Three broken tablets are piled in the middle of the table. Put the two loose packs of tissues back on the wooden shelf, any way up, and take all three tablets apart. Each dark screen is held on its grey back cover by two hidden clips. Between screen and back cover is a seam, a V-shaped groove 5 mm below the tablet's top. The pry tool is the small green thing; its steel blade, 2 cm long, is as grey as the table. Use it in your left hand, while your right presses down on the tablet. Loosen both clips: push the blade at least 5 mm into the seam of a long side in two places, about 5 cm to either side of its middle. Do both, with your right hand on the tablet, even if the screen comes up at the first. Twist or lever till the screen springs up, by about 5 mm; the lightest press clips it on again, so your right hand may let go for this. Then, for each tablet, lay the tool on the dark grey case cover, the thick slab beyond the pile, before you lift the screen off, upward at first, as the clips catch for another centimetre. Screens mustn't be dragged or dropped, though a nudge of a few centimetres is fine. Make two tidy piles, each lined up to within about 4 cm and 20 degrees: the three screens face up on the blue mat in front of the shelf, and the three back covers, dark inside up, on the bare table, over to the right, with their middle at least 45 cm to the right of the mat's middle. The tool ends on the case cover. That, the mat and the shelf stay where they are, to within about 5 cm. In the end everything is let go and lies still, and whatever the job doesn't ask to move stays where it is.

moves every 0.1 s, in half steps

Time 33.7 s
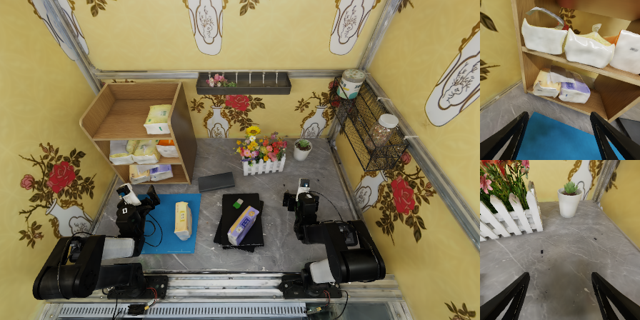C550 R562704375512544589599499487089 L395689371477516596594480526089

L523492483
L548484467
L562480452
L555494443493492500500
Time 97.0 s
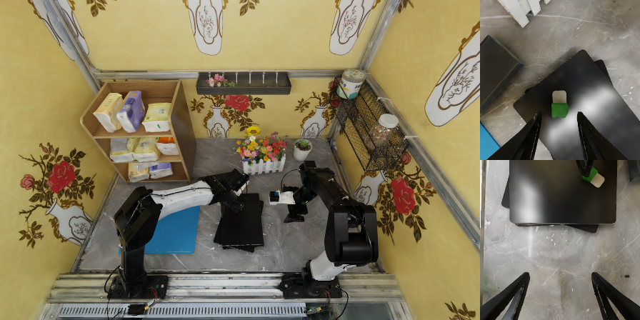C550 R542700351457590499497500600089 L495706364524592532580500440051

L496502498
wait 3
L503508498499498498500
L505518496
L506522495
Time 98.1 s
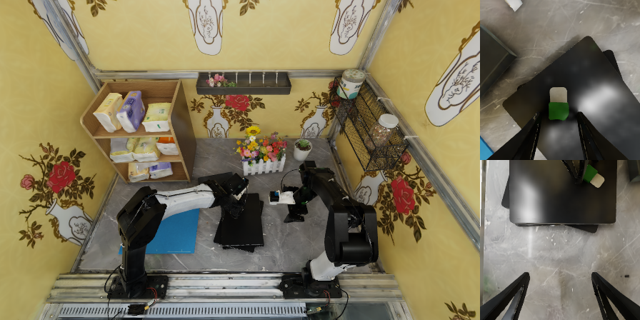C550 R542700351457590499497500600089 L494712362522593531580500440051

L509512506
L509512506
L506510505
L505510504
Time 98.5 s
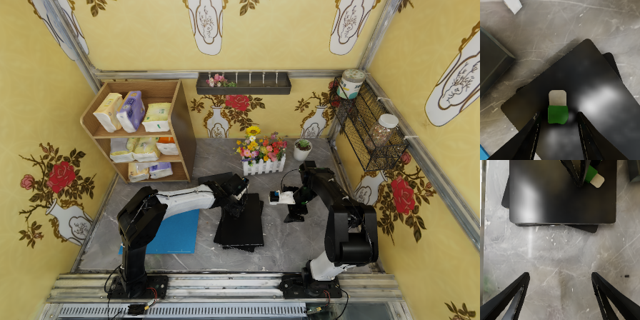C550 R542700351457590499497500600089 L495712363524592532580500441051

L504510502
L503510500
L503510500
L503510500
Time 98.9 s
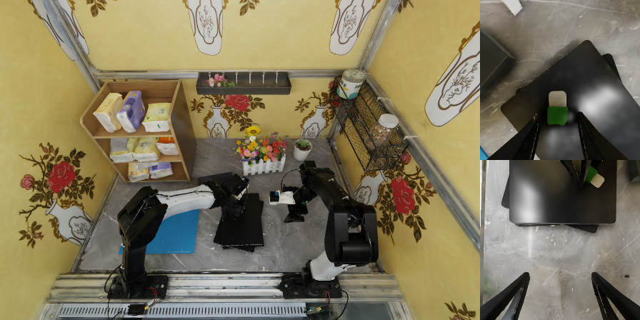C550 R542700351457590499497500600089 L495712363524592532581500441051

L502508499498500501460
L499508498498500501460
L498508497497500502468
L496508495497500502473
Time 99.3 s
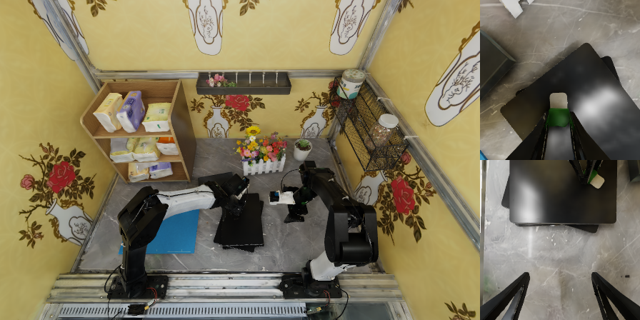C550 R542700350457590498497500600089 L495712363525591533581500441028

L496508495497500502473
L496508495497500502473
L496508495
L496508495
L498508497
L498506497
L498506497
L499506498
L499506498
L499506498
L499506498
L499506498
L499506498
L499506498
L499506498
L499478498
L500450500
L497424500
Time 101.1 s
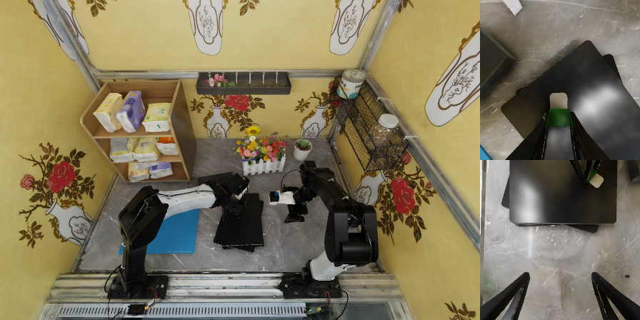C550 R542700350457590498497500600089 L495712363523592532581500441028

L498400501
L494398502504514492490
L484404499506528491490
R472502498 L476416495506540488490
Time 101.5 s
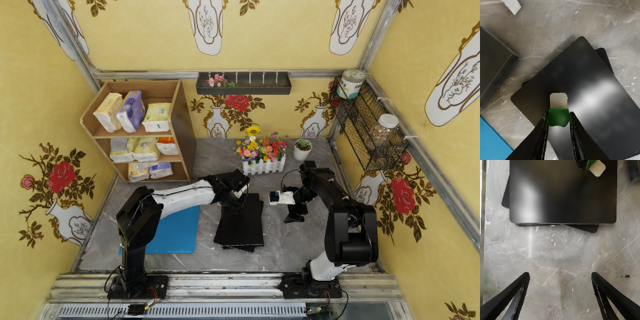C550 R542700350457590498497500600089 L493707361520594527578501438028

R442506498 L469424498508546487490
R434506498 L473436500508542487490
R429506505500506500500 L476442498508544487490
R428506510500512500500 L479442495509548486490
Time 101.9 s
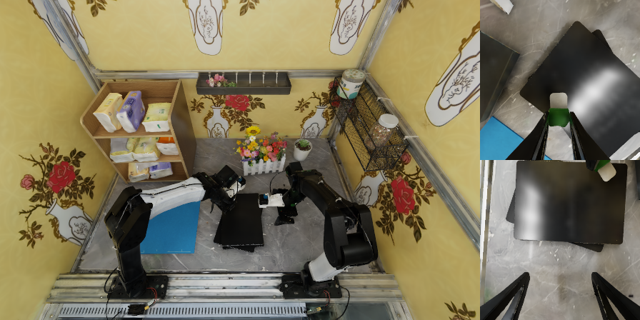C550 R530701348457590496493501600089 L486705360524595520564500423028

R433506514502510499500 L482442496511542485490
R431508514502512499500 L480438497511544485490
R429510515502512499500 L480438497513548483490
R435512516502512499500 L483440497510544483490
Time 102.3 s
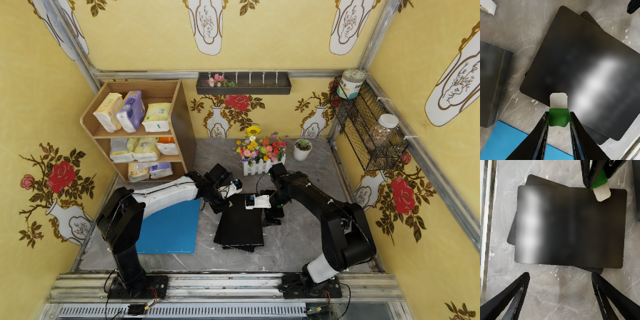C550 R518700347456590496493501600089 L481704358529595514548498412028

R461512518500512497500 L476444495510548483490
R488512524500512497500 L473446490510554483490
R501510524502510496500 L469450488510560483490
R501508522502506496500 L468452486510562483490
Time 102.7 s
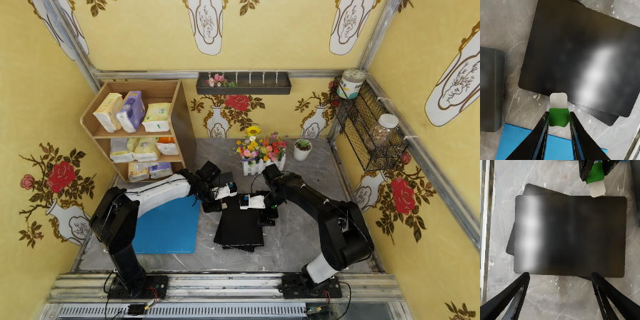C550 R515701347456590496495502600089 L475704357532594506528496404028

R501508519503506498500 L464464482510558483490
R501508519 L462472478510550483490
R500504517 L474470482511538485490
R501502512 L485470489513526483490
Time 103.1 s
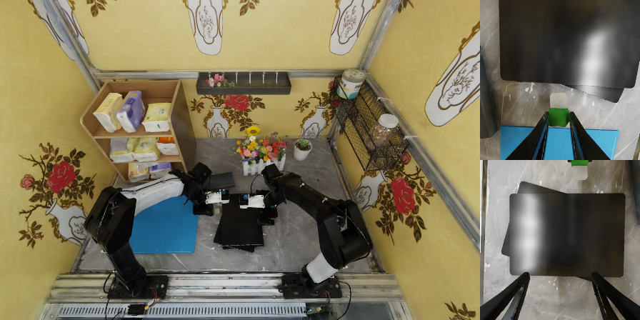C550 R515702348457590497497502600089 L468708353533594497508494401028

R502500509 L492470496514516482490
R499498506 L493472500514510482490
R500496503 L498468507514506482490
R500498503 L504464512516506481490
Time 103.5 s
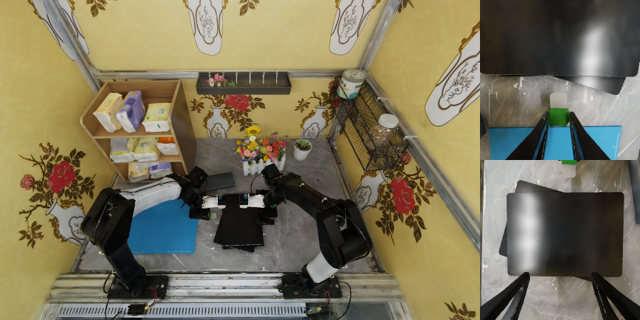C550 R515702349457590498498501600089 L464711351532594495504493400028

L505462514516504481490
L505462514516504481490
L505464514514504482490
L505464514514504482490
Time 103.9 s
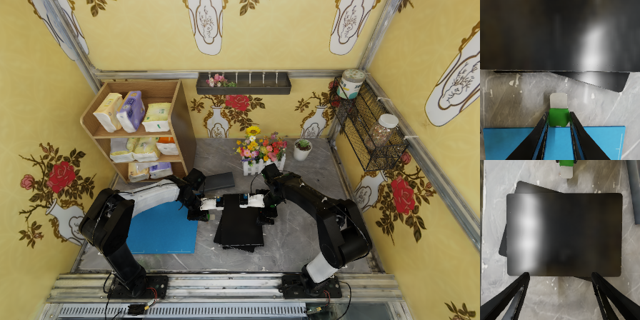C550 R514702349457590498498501600089 L463713350533594495504493400028

L508460514514504482490
L511456515514502482490
L515452517514502482490
L515452517514502482490
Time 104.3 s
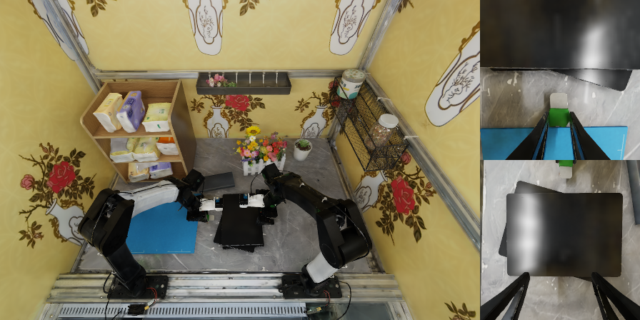C550 R514702349457590498498501600089 L462714350533594495503494400028

L515452517513502483490
L513452515513502483490
L512458513511502485490
L510470510509502488490
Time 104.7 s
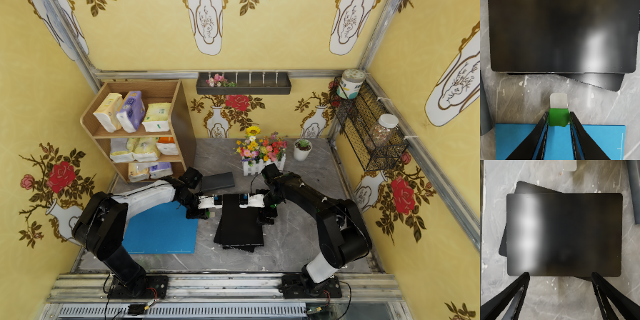C550 R514702349457590498498501600089 L463709351539592499503498400028

L506486505504502495490
L502498503
hold
hold
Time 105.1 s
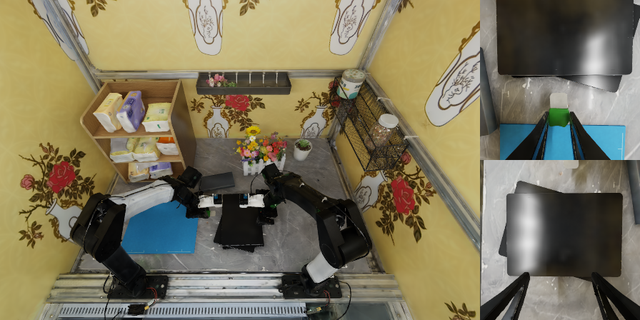C550 R514702349457590498498501600089 L464708351541591500502499400028

R494518499 L501504522501498502490
R490538500499502498500 L500508540501494502490
R490548500 L500512554500492503490
R494552495 L499520556497492502490
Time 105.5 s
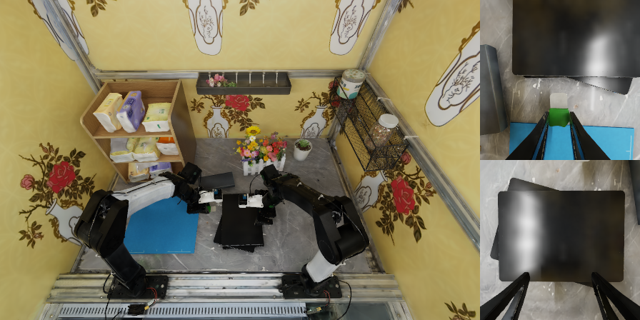C550 R514706350457590499498501600089 L464707358541591502505500400028

R497538492 L500520537
R499528496 L498518531
R501522494 L500516527497498502490
R503524490 L500516530498496501490
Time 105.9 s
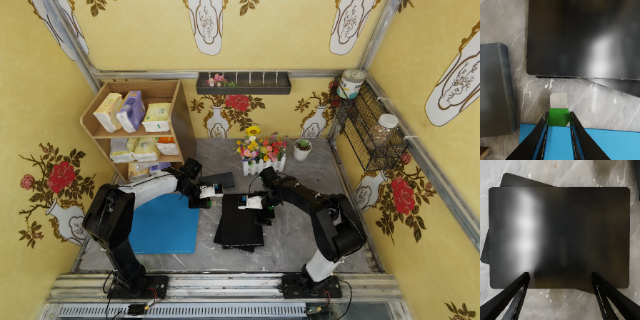C550 R513709351456590500498500600089 L464708364541591504507501400028

R505524486 L498516521
R508524487 L503520515
R509526486 L508520514
R511526485 L509522513
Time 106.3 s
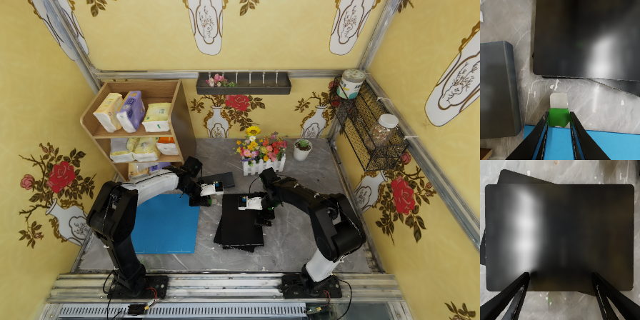C550 R513710351456590500498500600089 L464710366541591504508501400028

R515528484 L512524509
R517528485 L514524505
R515526487 L514522502
R511522487 L511518502
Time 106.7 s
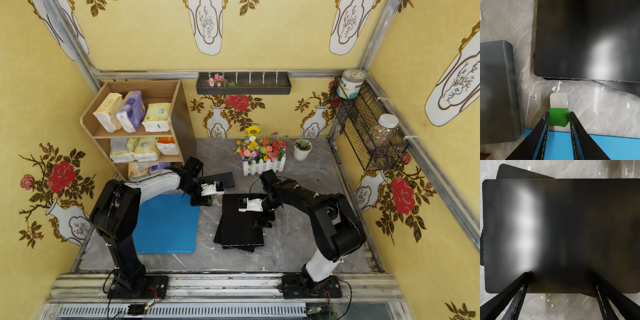C550 R513712350456590499498500600089 L465711367541591504508501400029

R511522487 L508516501
R511522487 L507514500
R511522487 L508514497
R511520487 L506512498
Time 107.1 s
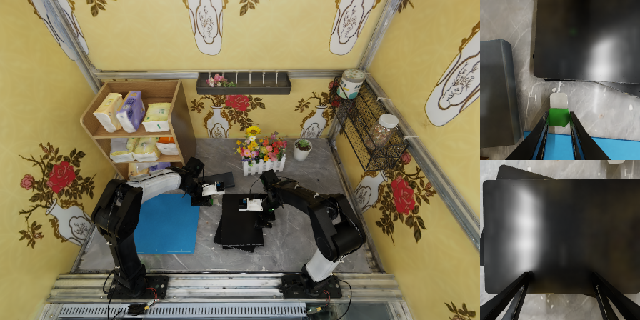C550 R513712350456590499498500600089 L466712367541591503508500400029

R511520487 L506506498
R511520487
R511520487
R512520486
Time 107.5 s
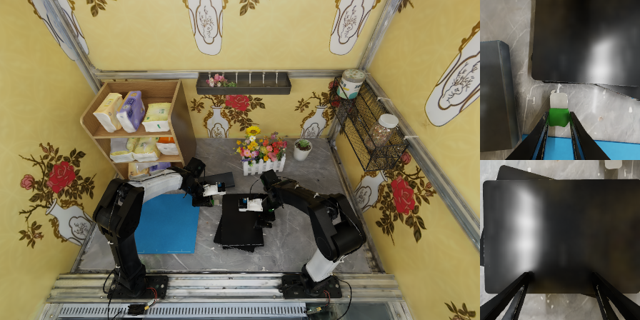C550 R513712350455589499498500600089 L466713367541591503508499400029

R513520488
R511520487
R511520487
R511520487
R515524489 L505502494500502503490
R514526492 L513502488500504503490
R513526491 L518502484500506503490
R513526491496500495500 L518502484500506503490
R513526491496500495500 L515502487500506503490
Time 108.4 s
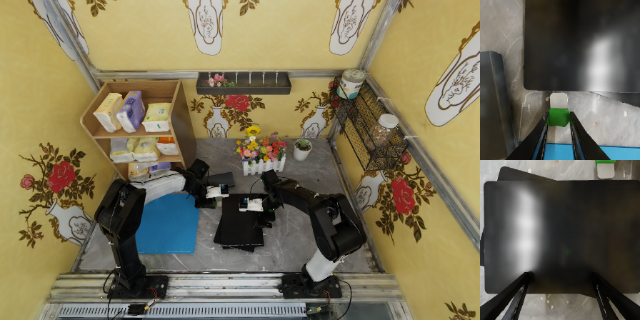C550 R513712350455589499498500600089 L470713365541591502505500400029

R513526491497500492500 L511502487501506502490
R513526491497500492500 L507502490
R513526491497500492500 L506502491
R515526489497500492500 L513498491
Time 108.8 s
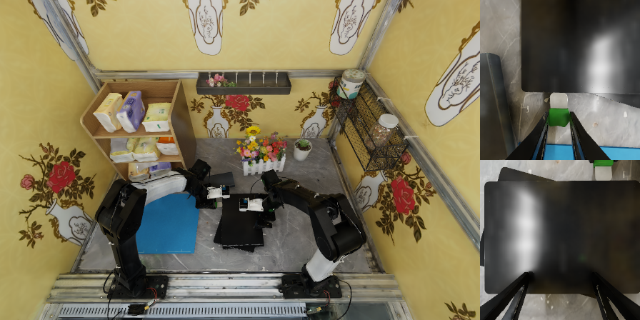C550 R513712350454589499498500600089 L470713364539592502504500400029

R513526491497500492500 L520496490499500498490
R513526491497500492500 L525494487
R513526491497500492500 L525492484
R513526491497500492500 L520490483
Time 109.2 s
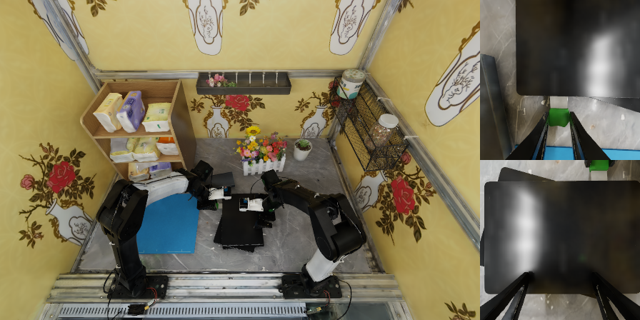C550 R513712350454589499498500600089 L471713363537593502505500400029

R513526491497500492500 L518490477
R515526489497500492500 L519490471498502494490
R515526489497500492500 L518492467498504494490
R515526489497500492500 L518492467497504492490
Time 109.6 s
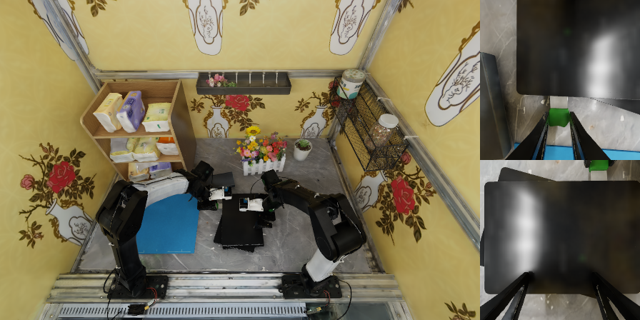C550 R513712350454589499498500600089 L471713363536593503507501400029

R513526491497500492500 L518492467497506492490
R513526491497500492500 L519492469496506491490
R513526491497500492500 L517494473496508491490
R513526491497500492500 L513496478496508491490
R513526491497500492500 L513498481496508491490
R513526491497500492500 L513498481496508491490
R513526491497500492500 L513498481494508492490
R513526491497500492500 L513498481494508492490
R513526491497500492500 L513498481494508492490
R513526491497500492500 L514498482496508491490
R515526489497500492500 L514498482496508491490
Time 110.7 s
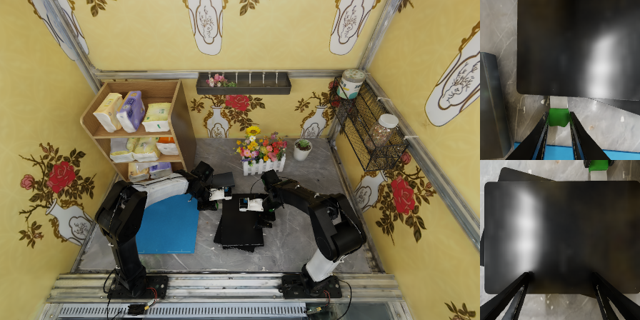C550 R513712350454589499498500600089 L471713363536593504507501400028

R513526491497500492500 L513498481494506492490
R515526489497500492500 L511498482494506492490
R513526491497500492500 L511498482494506492490
R513526491497500492500 L511498482495504494490
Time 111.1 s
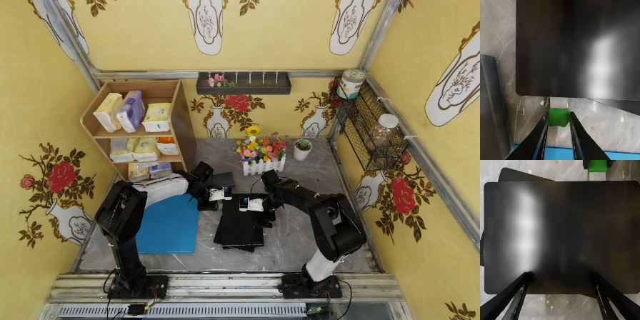C550 R513712350454589499498500600089 L472713362538593503506501400028

R515526489497500492500 L509498486496504495490
R515526489497500492500 L507496490
R515526489497500492500 L504496492
R513526488496500491500 L502496496
